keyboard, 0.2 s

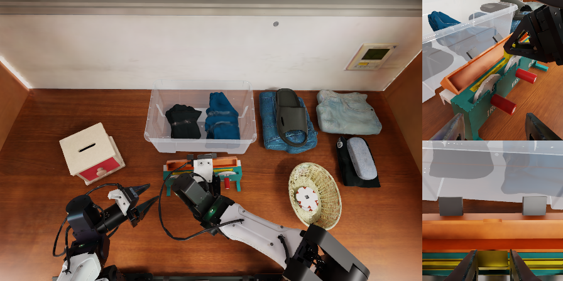R -22 704 266, -6 60 80, 100 -1 7, 21. L -173 681 188, 76 22 62, 64 -2 -77, 45. Camera 820, 1 88 47, 100 -1 0

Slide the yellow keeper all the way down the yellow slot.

R> x8
